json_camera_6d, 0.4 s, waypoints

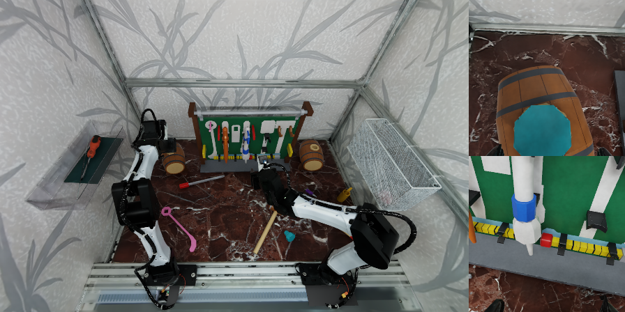R 113 62 847, -15 -48 86, 98 -19 7, 65. L -323 -52 934, -4 -7 100, 100 -4 3, 60. Camera 883, 1 -64 -77
{"right": {"position": [0.113, 0.062, 0.847], "rotation": [-0.135, -0.854, -0.502, 0.979, -0.193, 0.065], "gripper": 0.065}, "left": {"position": [-0.323, -0.052, 0.934], "rotation": [-0.039, -0.997, -0.072, 0.999, -0.041, 0.034], "gripper": 0.060}}

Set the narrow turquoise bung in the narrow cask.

{"right": {"position": [0.143, 0.125, 0.834], "rotation": [-0.250, -0.943, -0.218, 0.956, -0.277, 0.101], "gripper": 0.066}, "left": {"position": [-0.326, -0.063, 0.916], "rotation": [-0.035, -0.994, -0.104, 0.998, -0.040, 0.051], "gripper": 0.061}}
